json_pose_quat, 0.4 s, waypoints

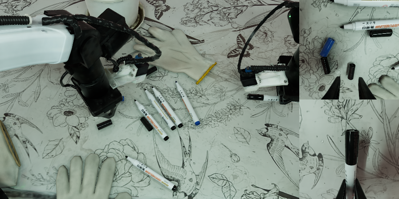R 308 -279 39, 0 0 -100, 100 0 0, 12. L 242 117 56, 0 -13 -99, -79 -60 8, 28. Camera -108 -5 703, 51 4 -86, 7 -100 0
{"right": {"position": [0.308, -0.279, 0.039], "rotation": [0.000, -0.706, -0.709, 0.002], "gripper": 0.012}, "left": {"position": [0.242, 0.117, 0.056], "rotation": [0.056, 0.895, -0.441, 0.028], "gripper": 0.028}}

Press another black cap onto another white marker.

{"right": {"rotation": [0.001, -0.706, -0.709, 0.003], "gripper": 0.000}, "left": {"position": [0.238, 0.123, 0.042], "rotation": [-0.004, 0.847, -0.531, -0.005]}}
